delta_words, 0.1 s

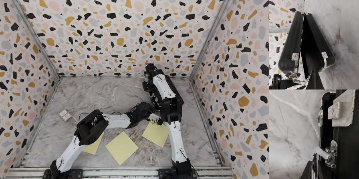R 118 805 672, -9 95 29, 96 1 26, 10. L 158 815 512, 68 41 60, -25 91 -33, 0. Camera 887, 2 77 64, 100 -2 0

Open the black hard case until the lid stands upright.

R right 2 up 14 away 13 tipaway 4 ccw 2 close 10 L left 25 up 8 away 13 ccw 4 tipleft 3
